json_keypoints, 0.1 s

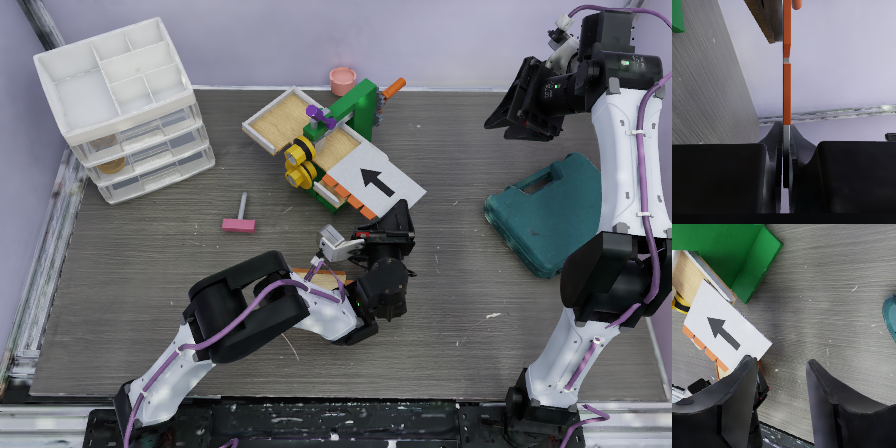R 426 -272 273, 51 41 -75, -8 -85 -52, 36. L 349 -112 146, 100 4 1, -1 -13 99, 3. Camera -153 4 980, 49 -1 -87, -1 -100 0
{"right": {"points": [364.3, -321.3, 363.7, 428.4, -248.3, 287.8, 423.7, -296.1, 258.7]}, "left": {"points": [229.3, -117.8, 144.6, 349.0, -113.9, 157.6, 349.2, -110.9, 134.8]}}

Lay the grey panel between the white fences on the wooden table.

{"right": {"points": [364.3, -321.3, 363.9, 428.4, -248.3, 288.0, 423.7, -296.2, 258.8]}, "left": {"points": [232.0, -111.3, 141.3, 351.8, -108.0, 152.4, 352.0, -107.7, 132.4]}}
